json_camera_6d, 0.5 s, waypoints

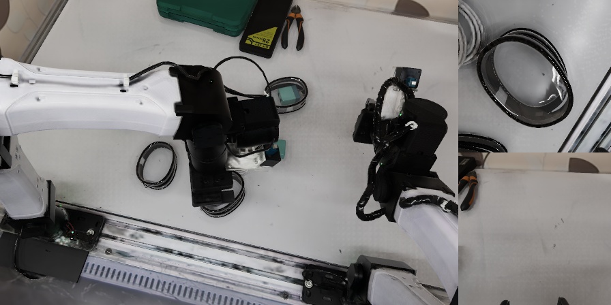R 289 -92 674, 14 -63 76, 99 14 -7, 28. L -33 47 634, -1 44 90, 13 89 -43, 89. Camera 698, 0 -43 -90
{"right": {"position": [0.289, -0.092, 0.674], "rotation": [0.058, -0.763, -0.644, 0.988, 0.137, -0.072], "gripper": 0.028}, "left": {"position": [-0.033, 0.047, 0.634], "rotation": [0.991, -0.112, 0.067, 0.130, 0.893, -0.431], "gripper": 0.089}}

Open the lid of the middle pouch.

{"right": {"position": [0.289, -0.092, 0.674], "rotation": [0.058, -0.763, -0.644, 0.988, 0.137, -0.072], "gripper": 0.028}, "left": {"position": [-0.014, 0.072, 0.687], "rotation": [0.759, -0.586, 0.283, 0.651, 0.686, -0.325], "gripper": 0.090}}
